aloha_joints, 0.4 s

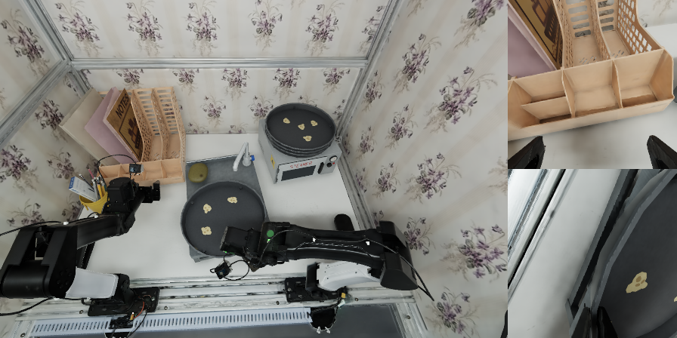R joints 74 69 50 -55 15 -49, 104 -81 119, 34 20 -92, 78 49 40, 5. L joints -3 83 27 29 -3 5, 385 292 107, 89 1 -45, -4 -99 -10, 88. Camera -151 -71 844, 62 -6 -78, -7 -100 2
[-0.059, 1.440, 0.465, 0.500, -0.049, 0.082, 1.00, 1.287, 1.201, 0.878, -0.962, 0.269, -0.859, 0.05]

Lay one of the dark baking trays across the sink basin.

[-0.059, 1.440, 0.465, 0.500, -0.049, 0.082, 1.00, 1.276, 1.200, 0.855, -0.952, 0.234, -0.870, 0.00]
